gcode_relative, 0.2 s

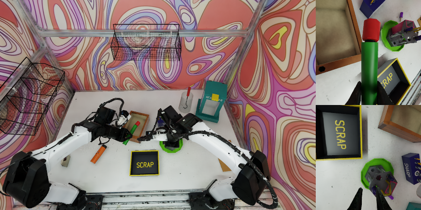R 232 -97 169, 20 28 -94, 98 -1 21, 22. L 285 90 136, 24 -58 -78, -51 -76 40, 20. Camera -124 -49 874, 64 -2 -77, -3 -100 0

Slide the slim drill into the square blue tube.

T1 G91 G1 X9.9 Y-1.7 Z-4.6 A0.6 B1.9 C-5.2 S21.7
T2 G91 G1 X26.4 Y-9.2 Z-9.5 A1.0 B2.1 C2.8 S0.0
